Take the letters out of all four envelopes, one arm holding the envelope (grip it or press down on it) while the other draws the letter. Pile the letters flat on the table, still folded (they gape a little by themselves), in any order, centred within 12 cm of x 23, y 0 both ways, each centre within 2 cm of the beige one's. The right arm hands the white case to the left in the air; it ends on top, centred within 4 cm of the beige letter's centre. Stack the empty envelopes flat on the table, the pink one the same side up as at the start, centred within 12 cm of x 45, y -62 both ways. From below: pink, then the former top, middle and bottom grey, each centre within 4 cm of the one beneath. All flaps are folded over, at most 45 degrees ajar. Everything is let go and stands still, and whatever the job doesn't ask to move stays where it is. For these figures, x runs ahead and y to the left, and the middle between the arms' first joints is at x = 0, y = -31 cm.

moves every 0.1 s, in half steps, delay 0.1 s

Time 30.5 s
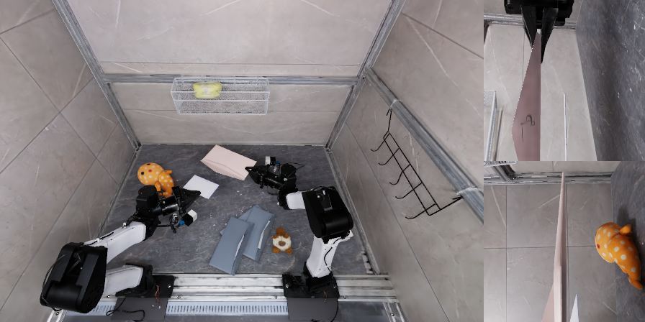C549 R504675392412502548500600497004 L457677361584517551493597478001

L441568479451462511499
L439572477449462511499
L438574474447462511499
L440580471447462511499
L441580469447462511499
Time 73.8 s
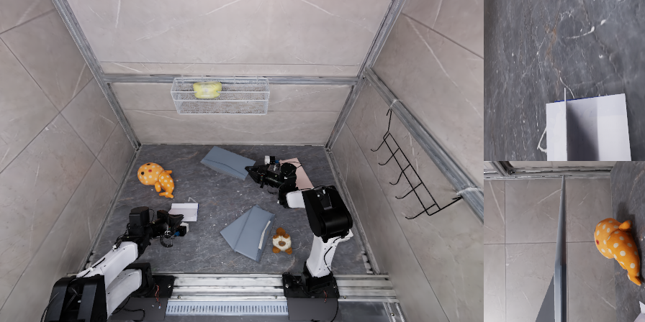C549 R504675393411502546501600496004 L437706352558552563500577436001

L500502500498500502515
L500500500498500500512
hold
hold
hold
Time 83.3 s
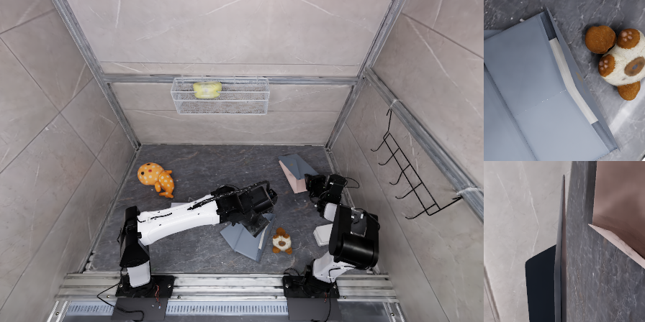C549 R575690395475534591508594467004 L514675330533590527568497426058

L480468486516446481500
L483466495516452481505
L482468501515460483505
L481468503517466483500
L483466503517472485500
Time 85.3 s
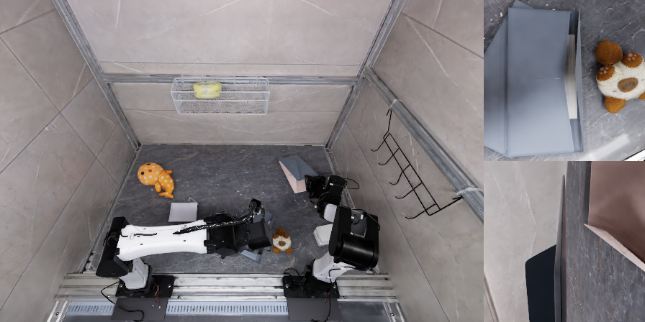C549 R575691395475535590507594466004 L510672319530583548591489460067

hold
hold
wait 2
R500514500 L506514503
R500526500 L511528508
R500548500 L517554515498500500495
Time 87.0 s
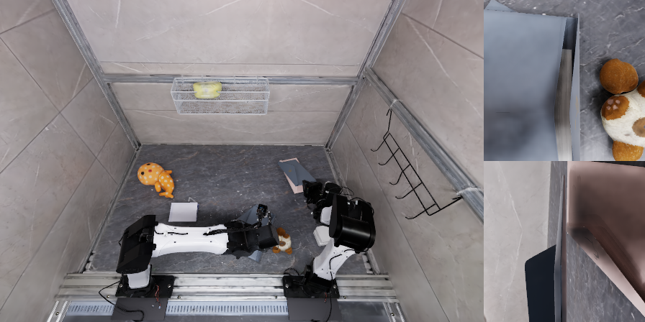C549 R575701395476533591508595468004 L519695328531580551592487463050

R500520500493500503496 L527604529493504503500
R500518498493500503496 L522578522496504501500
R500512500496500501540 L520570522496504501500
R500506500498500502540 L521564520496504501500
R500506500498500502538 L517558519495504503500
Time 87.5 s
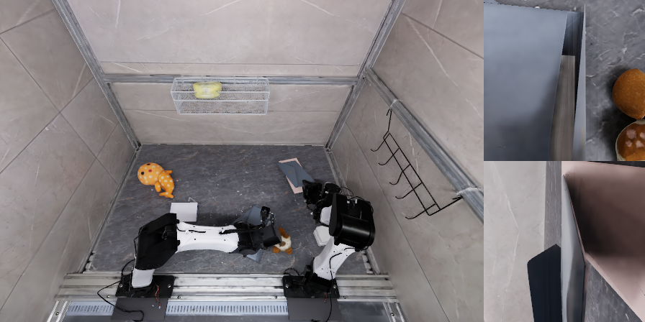C549 R575703395475534591507594467029 L523707333531580551592488463050

R500508500490500498512 L511554516495504503500
R502512502484500497506 L512544512495504503500
R501516504473500493500 L511534508496504501500
R501512508470498488500 L505532505495504503500
R501502506476498487500 L504528503493504503500
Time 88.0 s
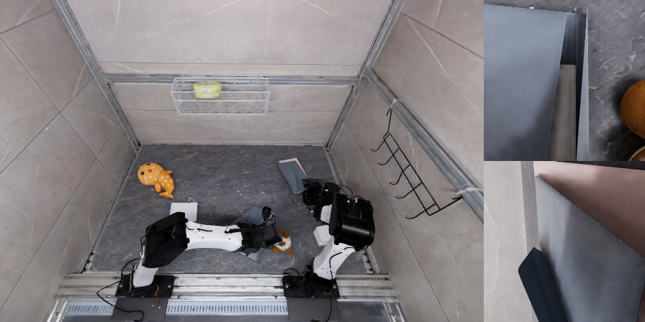C549 R577708395477545586507589455054 L525712336531580551592488463050

R494506501476496487500 L508524499493504503460
R491514496474496489500 L513522496493502505460
R490512500474496489500 L515520497495502505468
R491504502478496488500 L518520493495502505489
R494502501479496490500 L512522492495502505500
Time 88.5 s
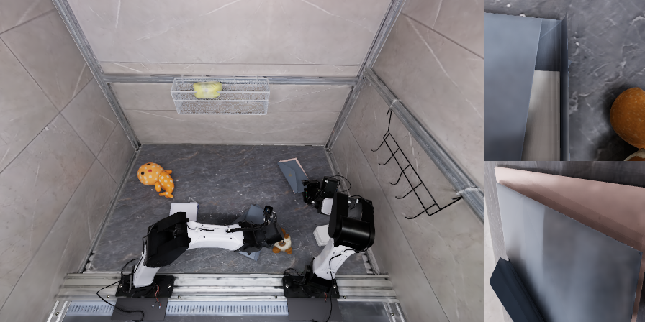C549 R577711395479558579510581443054 L527711336532580551592486463001

R492502499481496490500 L510524492495502507500
R494498499487496494500 L508526491495502507500
R492496499493496495500 L505526493495502507500
R492494501497496495500 L501526494495500507500
R491490502501496496500 L501526494495500507500
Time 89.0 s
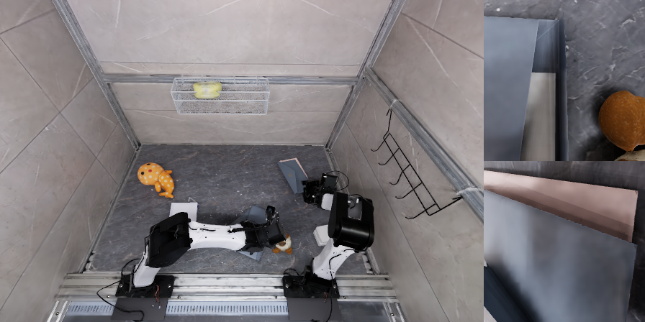C549 R577713394480566572512575435054 L529711336532580550592487462000

R491486506501496496500 L501526496495500505500
R493484507503496496500 L501526496495500505500
R497484508 L499524496495500505500
R499488504 L499518496
R500490502 L497518495
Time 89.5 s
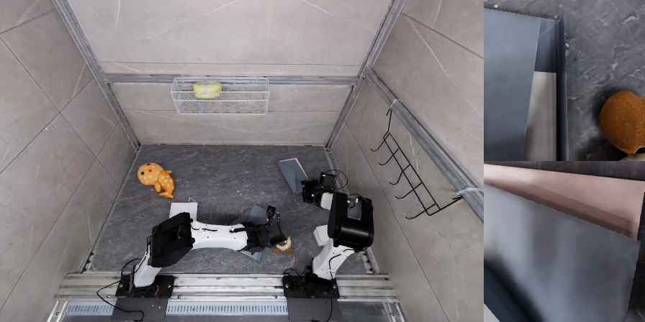C549 R576712394480567572515574435054 L530712336531581550592487463001

R500492502 L495516495
R500494502 L495516495
L495516495
L493516495
L493516495
L493516495
L492514497
L492514497
L492514497
L492514497
L492514497
L492514497
L492514497
R504500491 L490500498503504505500
R506500479 L486486499507506507500
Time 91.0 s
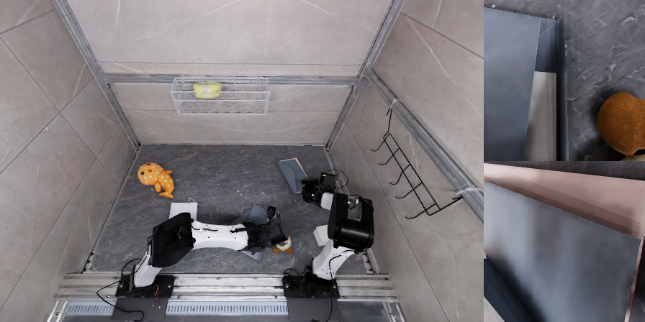C549 R576711395480566572515575435054 L530712336531581550592487463000

R511492463 L479458502516514511500
R514492444 L473430505524520515500
R514498444 L470418507528520513500
R510476445493498503500 L467382516538522513500
R503454450491496504500 L471350527547526509500
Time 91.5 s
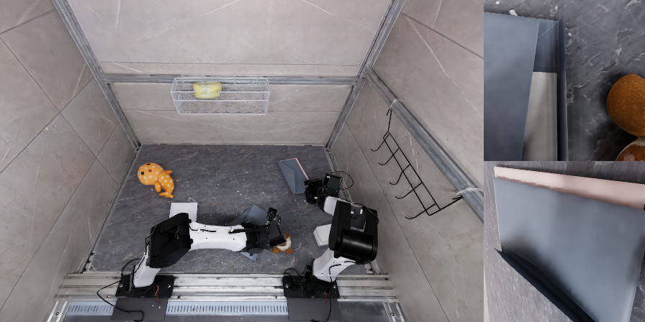C549 R578704390482563575516577439054 L526711334528582551589498454000

R498466457491496506500 L482356529542520502500
R487462469492494509500 L485356536545522500500
R478464478492492513500 L481368539548524503500
R463474481493486517500 L473376546554528506500
R451478489498484520500 L474372552558528503500
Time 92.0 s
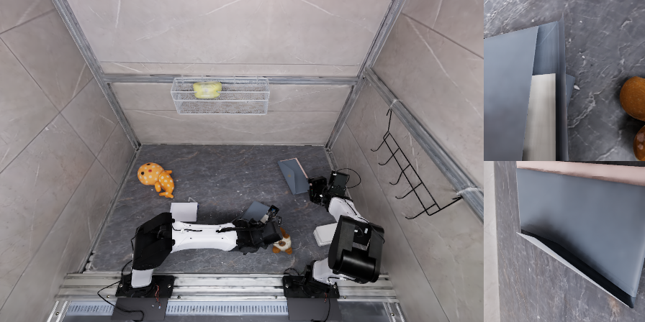C549 R577694386480563575517578439054 L522699336530575559580514442000

R441492491500480524500 L482364556561530499500
R432502494499478528500 L484362562564528497500
R430500495501478529500 L484360562564528497500
R432500496503478529500 L485358560564530496500
R431500498505478527500 L483360560564530496500
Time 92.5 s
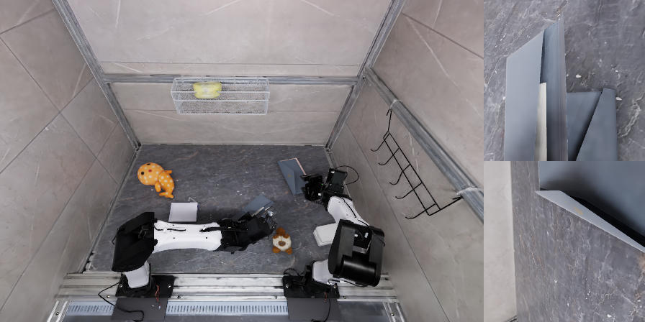C549 R568689386465558574515581443054 L516692342537563568562537431001

R431504498505478527500 L479362559564530496500
R432508496503478529500 L474374562564530494500
R431508498503478529500 L470384562562532493500
R433510498501478529500 L466392561562534493500
R434510496501478529500 L466392561563536491500
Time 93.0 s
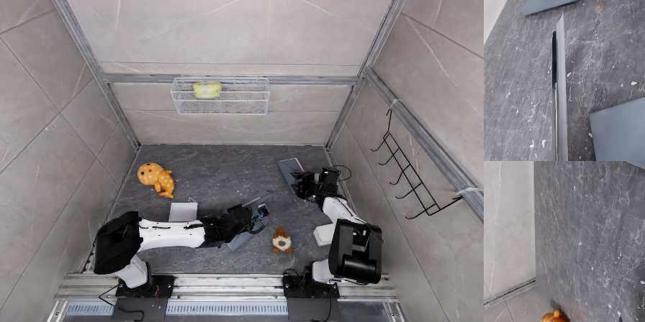C549 R554686387447546571510587451054 L507687354546549574541563433000

R434508496503478529505 L469388559565538490500
R436508496503478527505 L469386555567538488500
R436508496503476527500 L470384553569538488500
R436506496503476527500 L471382549569540488500
R436504494503476527500 L469380549571542491500
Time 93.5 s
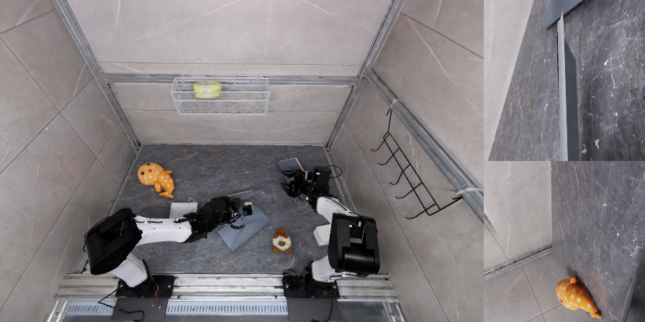C549 R542684388433535566504590456058 L496689365558537572522578442000

R436504494503476527500 L467382547573542491500
R438502495503478527500 L468390543574542493500
R438502495504478525500 L468400539574542497500
R438502493504478525500 L467412537573544501500
R440502493504478525500 L466414532573542501500
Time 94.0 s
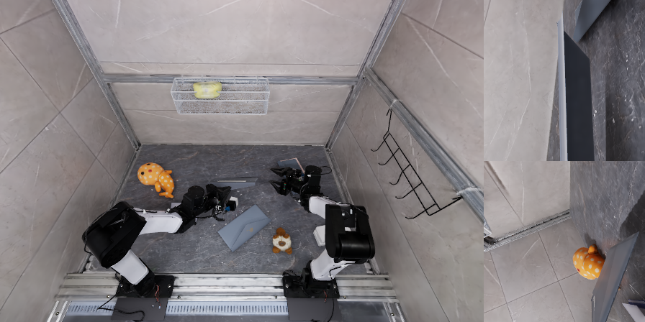C549 R531682389422523559497592460058 L487686376571523567510590458000

R459506492503482519500 L481412517564534497500
R463506491501484516500 L488412512562532497500
R467504492503484517500 L490408512560528497500
R463506491501484516500 L484412519557526498500
R465510493501484514500 L482412523551518497500
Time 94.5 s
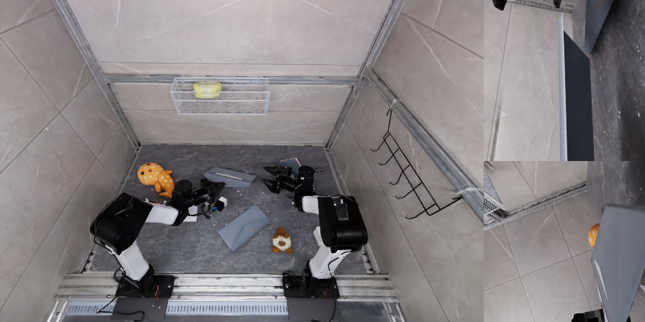C549 R522680390415511551491593464058 L480686381582514555499597476000

R470504495502486513500 L491412515547514497500
R476502496502488511500 L499416508543512496500
R478502496502490511500 L497422508540508495500
R480502498502490509500 L492424513536504494500
R480504498501490508500 L494424513534502494500
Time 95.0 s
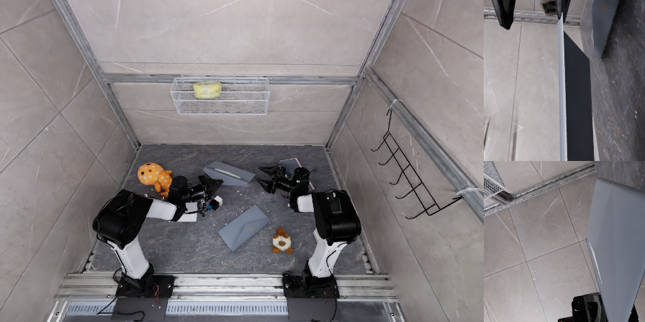C549 R517679389412505546487593465058 L479685382586511549497599484000

R482506501501490508500 L496424511532500494500
R486508499499492506500 L498424512532500494500
R490512498499494504500 L496426511530498493500
R496512497 L496426511530498493500
R498514498 L494434511526498493500
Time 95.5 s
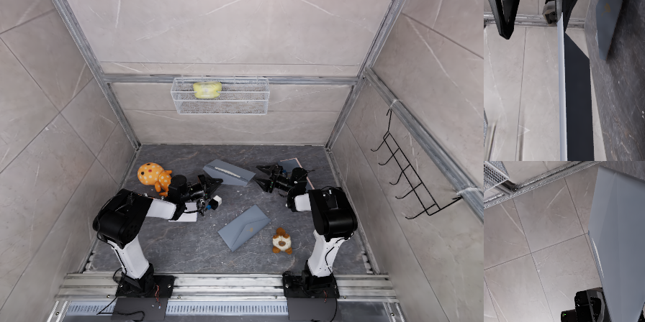C549 R515678389410501544485593467058 L479682383587508549497599489001

R498516498 L495446505520498493500
R498518498496496501500 L498460502513498496500
R498516498 L498476498507500497500
R500510498 L500492500
L500504500
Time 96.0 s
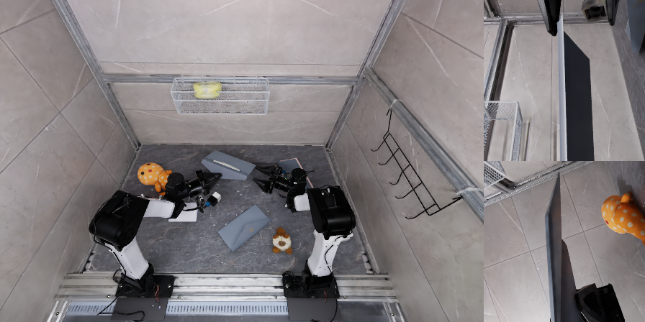C549 R514679389410501543485592465058 L479674384587501550500600499001

L500508500
L500508500
L500508500
L500508500
L500508500
L500508500
L500508500
L500508500
R493500507498500500495 L500508500
R484498511498500500495 L500508500
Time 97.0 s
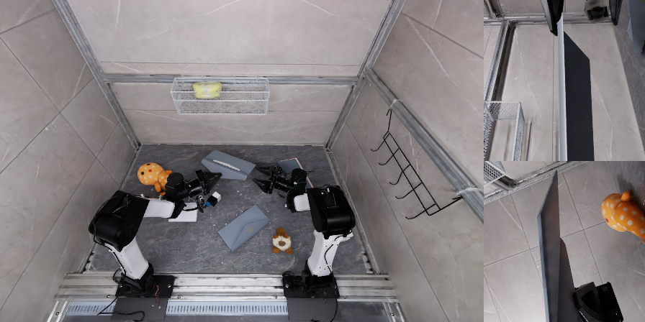C549 R514679389409501542485593465057 L479674384587500550500600499000

R469496527498502500478 L500508500
R455492536498502500480 L500506500
R455494536498502500481 L500508500
R466496532496504499491 L500506500
R482502523496506499485 L500506500
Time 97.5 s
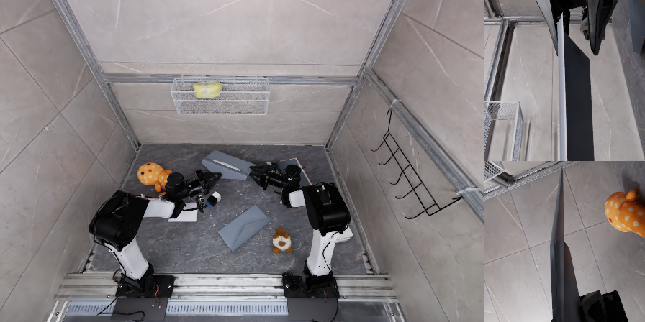C549 R507678393408500540485593466027 L479674384587501550500600498001

R489504516496506499489
R492504511496504499488
R492502509496504499493
R492500509498504500494
R492498509
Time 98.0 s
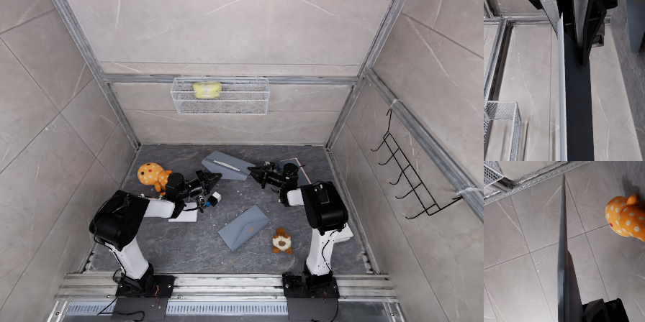C549 R507679395409501542485593465008 L479675384587501550500600498001

R490498508
R490498508
R492498509498502500494
R493500507498502500494
R495500505
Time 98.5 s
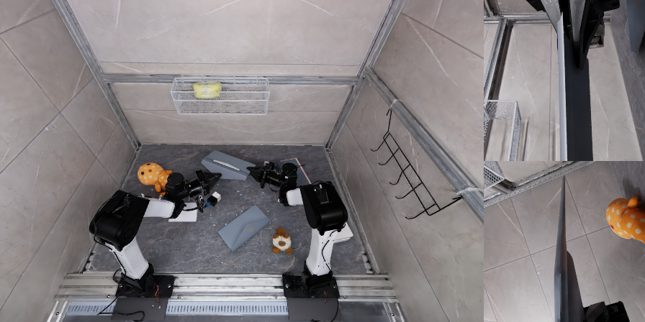C549 R506678395409501542485593465004 L478675384587501550500600498000

R495500505
R495500505 L502500498500500500530
R495500505 L502500498500500500530
R497500504 L500500500502500500520
hold
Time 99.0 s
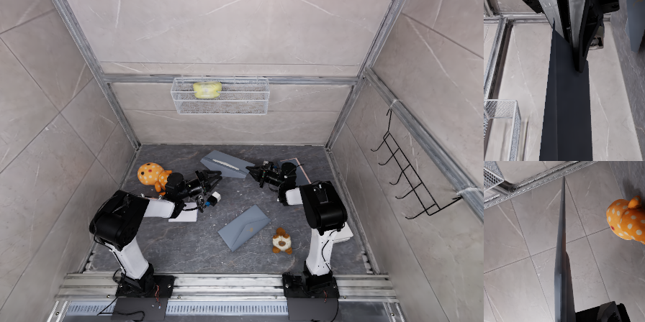C549 R505678396410501543485592465004 L478675384587501550500600498029

hold
hold
R502496500507498495496 L491494480
R502492500514498492496 L483488462
R504484503529498487496 L472472444500500500500
R504476503540498483496 L469444437
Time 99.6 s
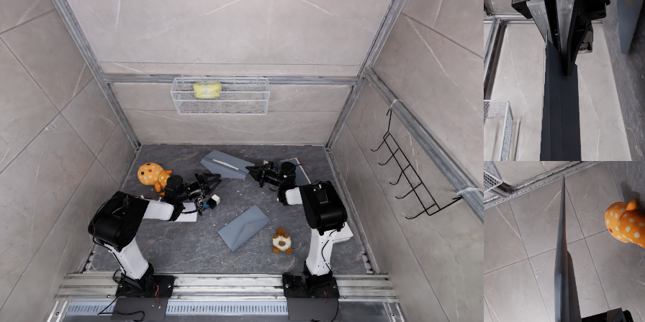C549 R505679396410502543486593466004 L477677381587503550499600495029

R506468501549500478496 L475434459504500501500
R506462499555500478496 L483446481497500504500
R505456497557498476496 L490462498489500506500
R505446495562498475496 L493464507486500508500
R503440492564498475496 L493452507491500506500
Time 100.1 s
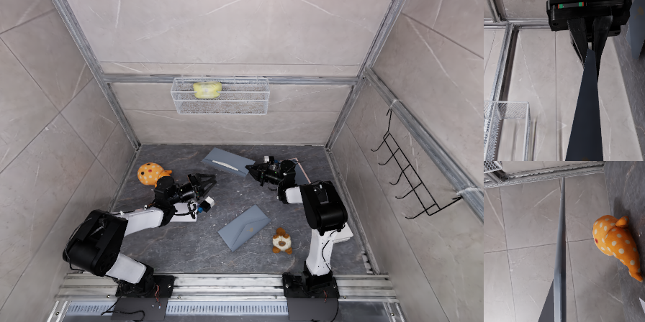C549 R505677398410504543501600492004 L474667374587504550498600494029

R504442491562498475496 L493448505491500504500
R504446491562498475496 L495454507491500504500
R502450488559498476496 L496460509491500506500
R501450486561498477496 L504472523491500506500
R499450484561498477496 L510480532491502504500
